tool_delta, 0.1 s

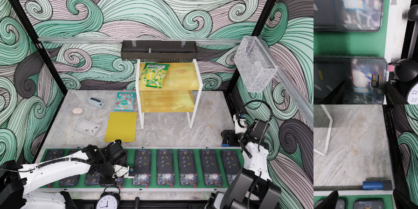R 372 745 445, -1 72 69, 100 1 0, 90. L -185 826 260, 13 99 1, -1 1 -100, 58. Camera 887, 0 76 65, 100 -1 0

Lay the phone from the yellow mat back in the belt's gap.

R500500500500500500499 L503495501503500499459
